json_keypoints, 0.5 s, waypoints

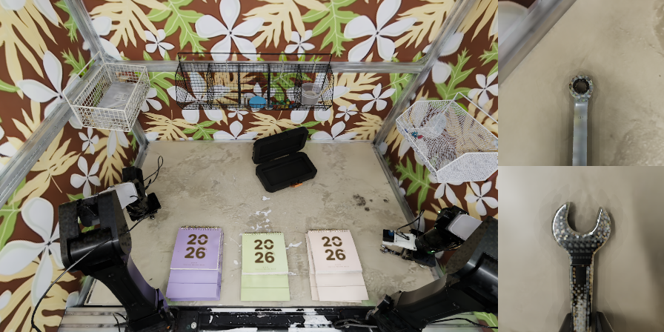R 193 -474 13, 2 6 -100, 92 -38 0, 18. L 352 439 14, 20 14 -97, 55 -84 0, 17. Camera -45 62 795, 63 0 -78, 0 -100 0
{"right": {"points": [190.2, -480.9, 133.1, 175.6, -466.4, 13.4, 210.7, -480.8, 13.3]}, "left": {"points": [327.1, 422.7, 130.3, 361.7, 423.6, 14.0, 341.5, 454.6, 14.1]}}

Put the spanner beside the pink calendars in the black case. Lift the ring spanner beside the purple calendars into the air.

{"right": {"points": [190.1, -480.9, 133.1, 183.7, -469.8, 13.4, 202.2, -477.4, 13.3]}, "left": {"points": [326.1, 421.1, 128.8, 353.8, 427.9, 11.8, 342.9, 444.7, 12.0]}}
